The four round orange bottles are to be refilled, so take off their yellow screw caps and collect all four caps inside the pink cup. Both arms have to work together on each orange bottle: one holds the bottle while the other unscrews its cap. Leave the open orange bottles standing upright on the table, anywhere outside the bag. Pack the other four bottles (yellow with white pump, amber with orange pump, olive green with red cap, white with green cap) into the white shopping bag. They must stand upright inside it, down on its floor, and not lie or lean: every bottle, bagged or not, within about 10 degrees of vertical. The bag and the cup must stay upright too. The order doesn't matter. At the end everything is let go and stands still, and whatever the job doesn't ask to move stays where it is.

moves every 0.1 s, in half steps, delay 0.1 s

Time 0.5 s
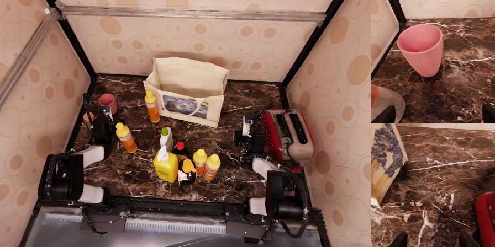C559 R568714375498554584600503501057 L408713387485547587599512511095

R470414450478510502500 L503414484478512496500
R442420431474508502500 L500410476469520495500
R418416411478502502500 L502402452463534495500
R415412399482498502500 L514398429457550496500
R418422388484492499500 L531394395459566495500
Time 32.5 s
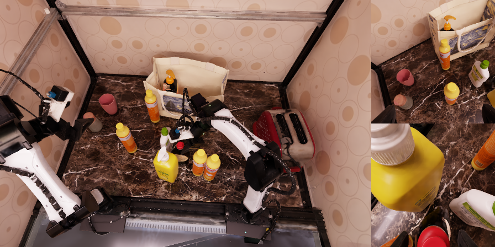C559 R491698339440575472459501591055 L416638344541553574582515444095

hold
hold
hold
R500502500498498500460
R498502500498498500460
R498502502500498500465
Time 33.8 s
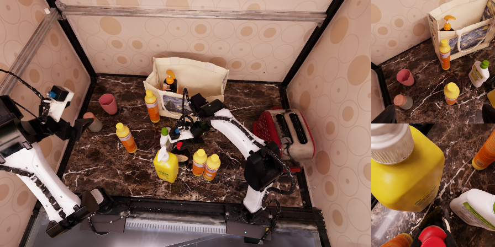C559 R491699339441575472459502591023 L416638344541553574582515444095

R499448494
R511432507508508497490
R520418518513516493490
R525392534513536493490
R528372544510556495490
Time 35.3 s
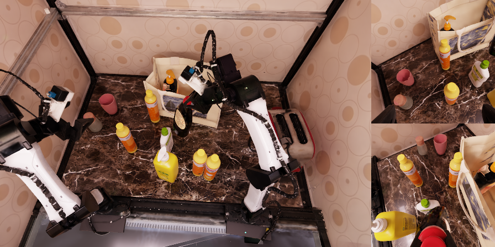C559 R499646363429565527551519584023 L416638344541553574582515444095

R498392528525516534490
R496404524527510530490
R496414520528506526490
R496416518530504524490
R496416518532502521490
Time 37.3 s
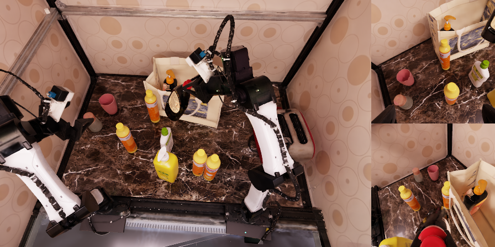C559 R499633366423551538553517583022 L416638344541553574582515444095

R500506504
R502504504
R500504504
R500504502
hold
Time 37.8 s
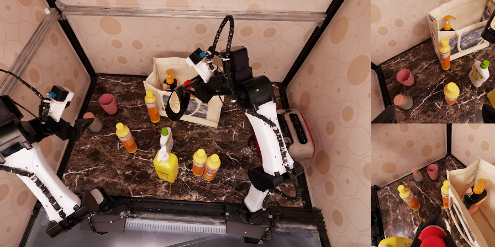C559 R499633367423551539553517583022 L416638344541553574582515444095

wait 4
R499476516507504507490
R499450532513510517490
R505422558530518520490
R513400581546524518490
R525412608555530507490
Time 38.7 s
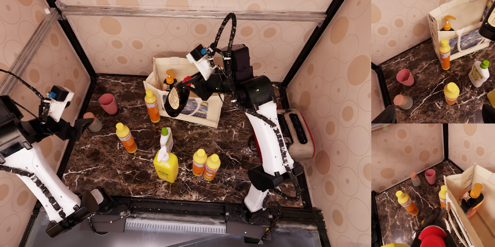C559 R499627371423544546557514581022 L416638344541553574582515444095

R533436628556534495490
R533498634539532481490
R533548632522530472490
R530588620505524467490
R527608606495518468490
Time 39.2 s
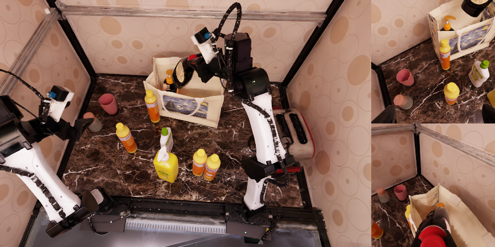C559 R505631394437542565570495571022 L416638344541553574582515444095

R520616593490512471490
R515622585484508475490
R508632576478506480490
R506642572473506484490
R506642566469512489490
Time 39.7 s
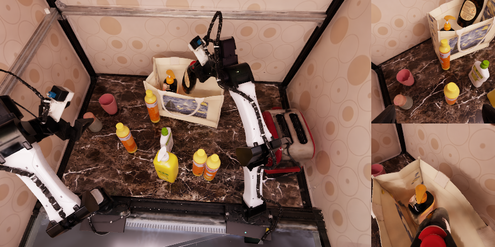C559 R506655409445557561573496569022 L416638344541553574582515444095

R505644562467518493490
R501640558469532493490
R497632556471544492490
R478608550483548491490
R455588542493546491490
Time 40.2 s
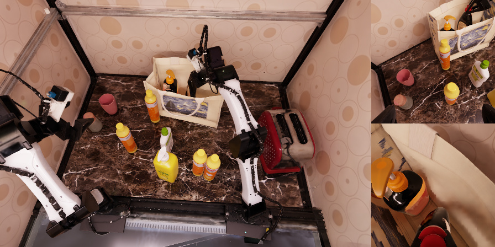C559 R505685420461573556585504553022 L416638344541553574582515444095

R450558526501534494490
R459536515506526498490
R485524513504518500490
R505524512502514498490
R517506511502512498490
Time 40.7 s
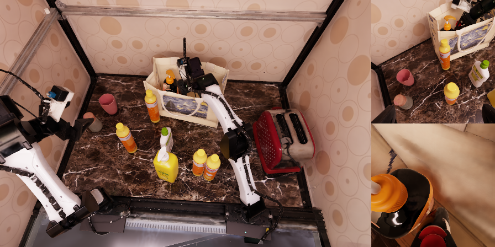C559 R496696420466575557589505546022 L416638344541553574582515444095

R517496511504508498490
R517484507506508498490
R517484507506506496490
R516486505504506496490
R516484503504506496490
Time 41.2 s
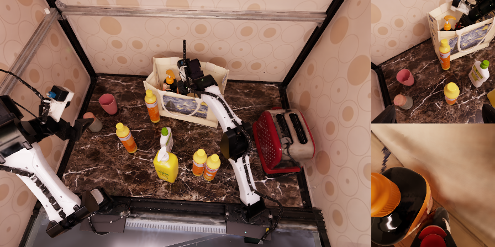C559 R496697421468575558589504545022 L416638344541553574582515444095

R514484501504506496490
R512484501
R508484499
R504484498
R502484496
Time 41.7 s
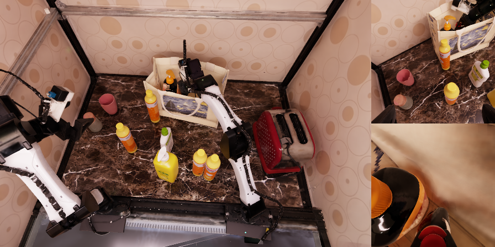C559 R498697422471575560591502542022 L416638344541553574582515444095

R500484496
R500486496
R500488498
R500492498
R500492498
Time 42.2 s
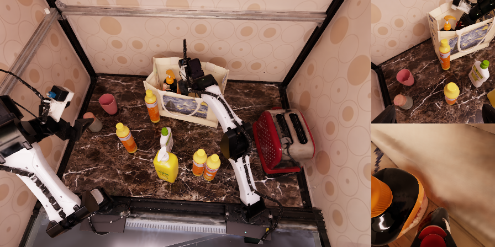C559 R498696421471575560591502542022 L416638344541553574582515444095

R500492498
R500492498
R498496500
hold
R498504500
R498506500
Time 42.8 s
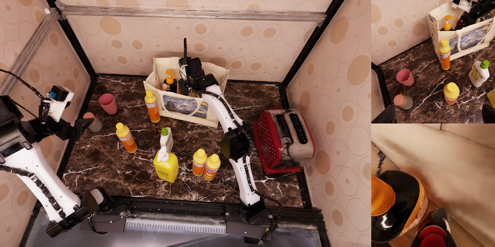C559 R498694421470574560591502542024 L416638344541553574582515444095

R498506500
R498506500
R498506500
R500506500
R500506500
R500506500
R500506500498500500528
R500506500498500500528
R500506500498500500523
R503524494492500497500
R503554492485500493500
R503566492481500492500
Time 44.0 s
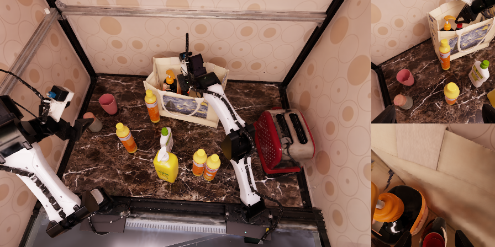C559 R498686423468568566591502542049 L416638344541553574582515444095

R505562492483500491500
R505558492485500491500
R511540483485500491500
R518530470483502491500
R525492460486506497500
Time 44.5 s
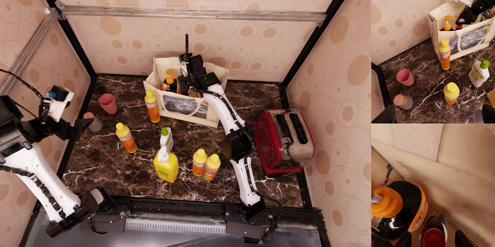C559 R499689421469571563591502542049 L416638344541553574582515444095

R530452453490510503500
R534410449499516508500
R536384447505520514500
R518386424505516508500
R500402400502510502500
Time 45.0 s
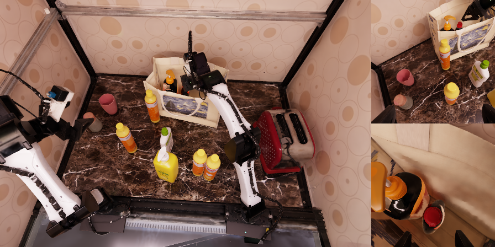C559 R504676413471571564594507535049 L416638344541553574582515444095

R473434368495496490500
R453462341489486483500
R448494332484480479500
R454516331480480476500
R462530335478480478500
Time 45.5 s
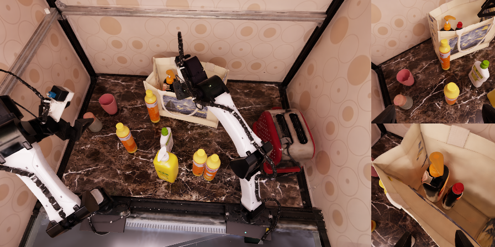C559 R491664381467575558589504546049 L416638344541553574582515444095

R464534338478478480500
R471536352478480482500
R477532365483482485500
R488526401487486489500
R498526426489490489500
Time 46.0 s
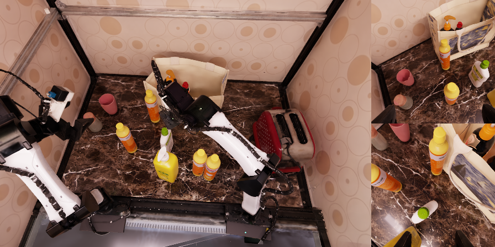C559 R482667354464582544580503559049 L416638344541553574582515444095

R505518459493496491500
R508514479495500492500
R511514485497500492500
R511514489497500492500
R511512489497500492500
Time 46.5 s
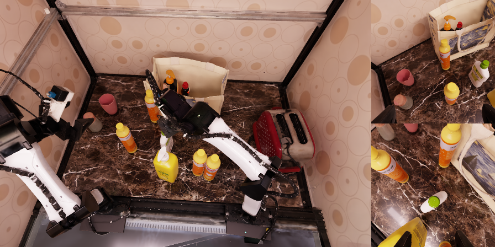C559 R482668351464583543580504560049 L416638344541553574582515444095

R509510489498500494500
R509508491
R507506493
R504502498
hold
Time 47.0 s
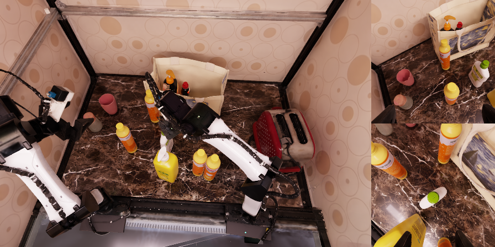C559 R483669350466584542580502560049 L416638344541553574582515444095

hold
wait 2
R489508509507500507508
R477518516511500513508
R474556520509500511500
R470578525509500511500
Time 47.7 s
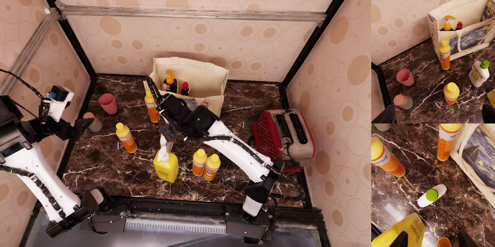C559 R484678350467585542580502560056 L416638344541553574582515444095

R463590537507500509500
R454586548509500509500
R449572561509500511500
R447582565507500507500
R459580558502500502500
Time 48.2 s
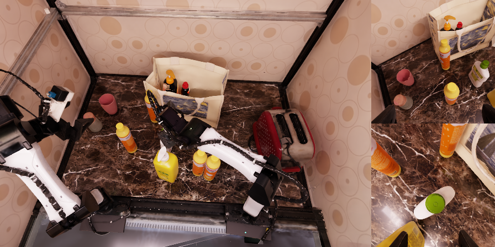C559 R479695354467584543581502559056 L416638344541553574582515444095

R470568545500500500500
R478538530
R484518521
R488514519
R489518517
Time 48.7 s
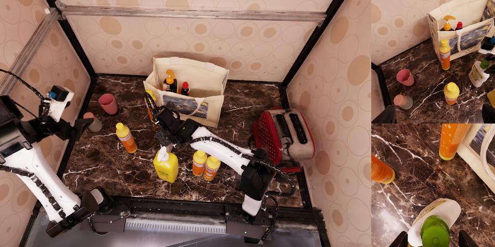C559 R477699357467584543581502558056 L416638344541553574582515444095

R491518515
R491518515
R493518513
R495512506
R494504502
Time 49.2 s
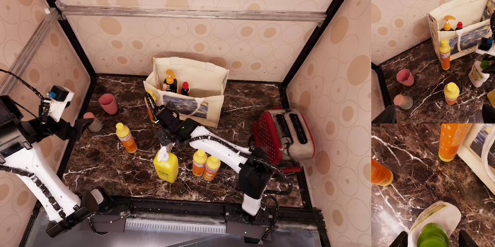C559 R476702359467584543581502559056 L416638344541553574582515444095

hold
hold
hold
hold
R500500500500500500460
R500498500500500500460
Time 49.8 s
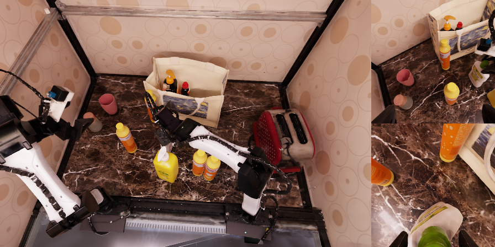C559 R476702359466584543580502559037 L416638344541553574582515444095

R500498500500500500463
R502502498498500498472
R502502496498500498472
R502502496498500498472
R496488502502500502490
R493472509507500507490
R495448506507500507490
R498426504509500507490
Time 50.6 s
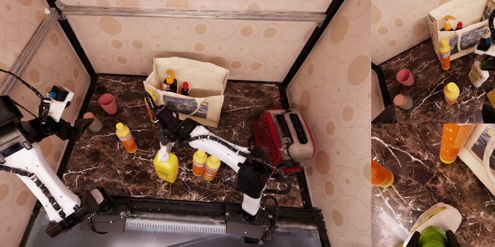C559 R476701359467584542580502559029 L416638344541553574582515444095

R506406499506498505490
R512386501509498507490
R520356502511498513490
R532338503513498517490
R544318500516500523490
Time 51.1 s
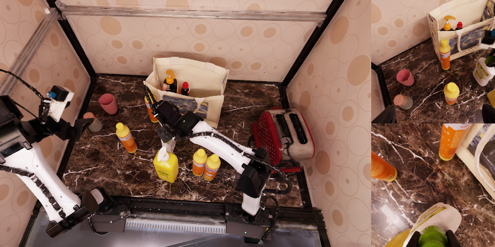C559 R479690358468586539580502561029 L416638344541553574582515444095

R554300497518504529490
R556282495521510540490
R560270495524514550490
R556280497527520554490
R552296500525524556490
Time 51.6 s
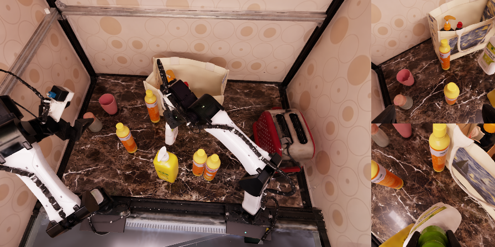C559 R487662361459579545582511556029 L416638344541553574582515444095

R540332501524522550490
R532360501522518544490
R520390498519512537490
R514402495519508531490
R505406494522506528490
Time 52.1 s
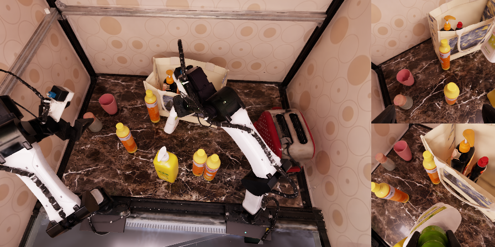C559 R493651362456574551586519547029 L416638344541553574582515444095

R504408496522504528490
R502408498524504528490
R504408498524504528490
R502412498524504526490
R498420502522502524490
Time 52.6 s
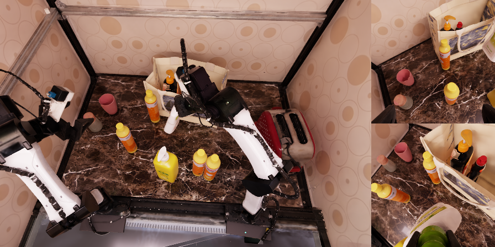C559 R495645360453570554586522546029 L416638344541553574582515444095

R493440509518502519490
R487466515513500513490
R485490517506500505490
R487504513
R491510509
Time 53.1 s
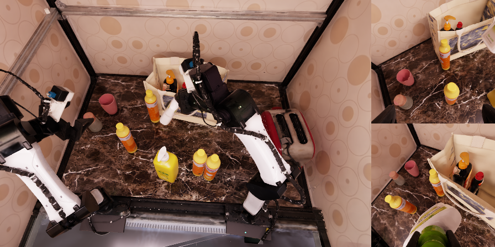C559 R494638361448561559584525548029 L416638344541553574582515444095

R493514507
R495514506
R495514506
R496512504
R496512504
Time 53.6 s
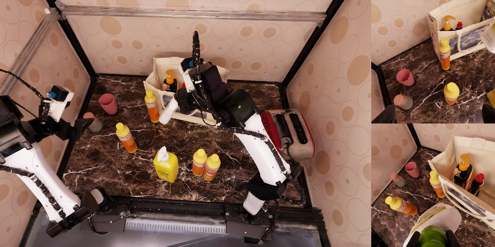C559 R494638361448561559584525548029 L416638344541553574582515444095

R496510504
R498508502
R498506500
hold
hold
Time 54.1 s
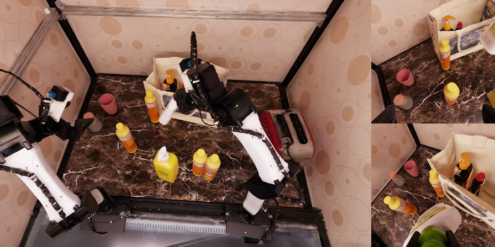C559 R493639362449562559584525548029 L416638344541553574582515444095

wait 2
R507478507503506510490
R511458515506514520490
R527426534516526527490
R545396552527536534490
R567392583534550527490
R583402607538562521490
